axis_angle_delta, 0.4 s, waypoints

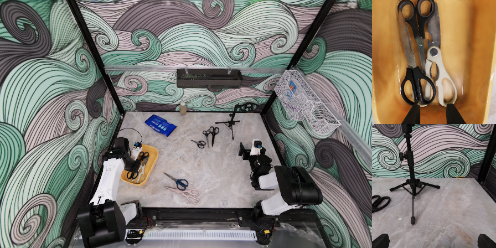R 364 -318 125, 99 -6 -12, -5 -100 4, 89. L 226 337 111, 27 -4 -96, -27 -96 -3, 25. Camera -124 65 893, 64 0 -77, 1 -100 1

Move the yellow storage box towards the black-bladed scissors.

right position: 0.0 0.0 0.0; gripper: 8.9
left position: -0.5 -4.5 1.5; rotation: 0.74 0.67 -0.11 5.8; gripper: 4.5
